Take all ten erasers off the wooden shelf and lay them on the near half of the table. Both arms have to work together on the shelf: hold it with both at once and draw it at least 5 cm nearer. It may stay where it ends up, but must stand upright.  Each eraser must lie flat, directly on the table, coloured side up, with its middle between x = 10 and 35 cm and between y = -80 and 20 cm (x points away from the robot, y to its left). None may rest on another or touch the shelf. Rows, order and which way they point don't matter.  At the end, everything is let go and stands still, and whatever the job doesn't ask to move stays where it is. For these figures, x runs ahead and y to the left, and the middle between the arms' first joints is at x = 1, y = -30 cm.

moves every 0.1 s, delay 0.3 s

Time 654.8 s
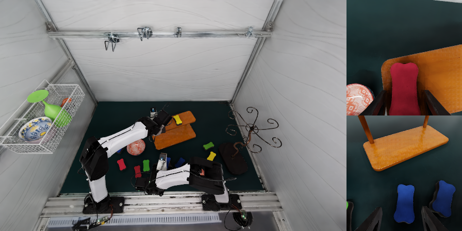C550 R490705332513553584599499486053 L475680380488577563598500519051

hold
R500499502500499500500 L500500500500500500467
R499499503499498500500 L500499500501499500467
R499498505499496500500 L500500500501499500482
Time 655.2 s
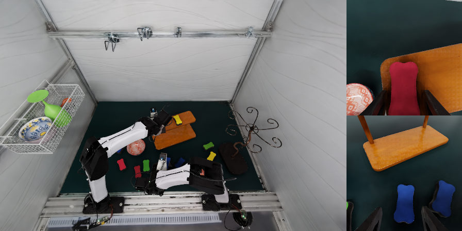C550 R490705332513553584599499486053 L476680380488577562598500519051

R499499507498495500500 L500500500500500500487
R502500510497494499500 L498495498499500502487
R503499513495494499500 L496491496498500503487
R504499514494493499500 L494484495498500503490
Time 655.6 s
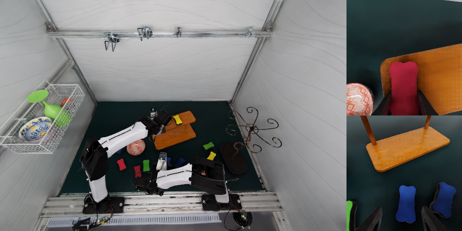C550 R490703333510553584599500489053 L476680380488577562598499519031

R504498515493491500500 L493480495498500503490
R505496518493489499500 L484483492499501502490
R505494520493488499500 L475486489500501501490
R503492521494488500500 L462492484501502500490
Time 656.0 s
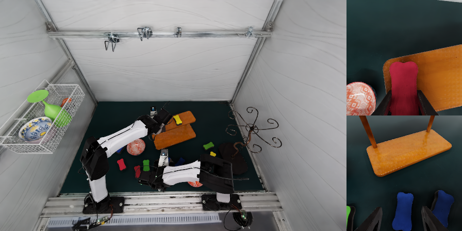C550 R493700337507556583600499493053 L475677379487578561598501519031

R502492521494487499500 L457490481503503498490
R499496516495488499500 L466487486504503496490
R499497515495488499500 L471489489505504495490
R500496515495487500500 L472495489505504495490
